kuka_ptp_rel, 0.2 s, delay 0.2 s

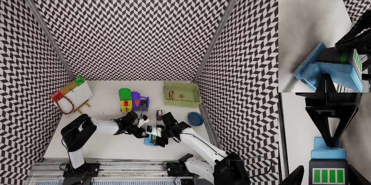R joints 27 63 34 -41 -24 -48, 166 -141 79, 8 51 -86, 98 -18 -1, 75. L joints -50 108 52 9 39 -25, 188 -91 54, -16 -81 -56, -59 -38 72, 0. Camera -111 -40 878, 63 0 -78, -1 -100 0

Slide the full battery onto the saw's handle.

R: PTP_REL {A1 -0.07, A2 -0.01, A3 -0.02, A4 -0.02, A5 0.01, A6 -0.05}
R: GRIP(75.7)
L: PTP_REL {A1 -0.02, A2 -0.05, A3 0.01, A4 -0.03, A5 -0.01, A6 -0.03}
